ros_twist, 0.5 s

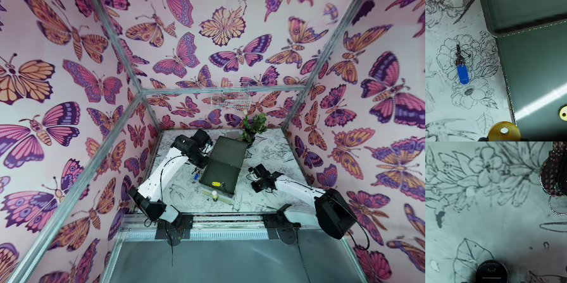R 195 -198 17, 21 10 -97, 43 -90 0, 35. L 236 137 258, 19 -17 -97, -56 -82 3, 20. Camera -113 69 877, 63 1 -77, -1 -100 -3

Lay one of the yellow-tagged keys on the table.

right_twist: {linear: {x: 0.002, y: 0.001, z: 0.001}, angular: {x: 0.00, y: -0.01, z: 0.01}}
right_gripper: {position: 0.035}
left_twist: {linear: {x: 0.010, y: 0.128, z: -0.173}, angular: {x: 0.04, y: -0.05, z: 0.54}}
left_gripper: {position: 0.015}
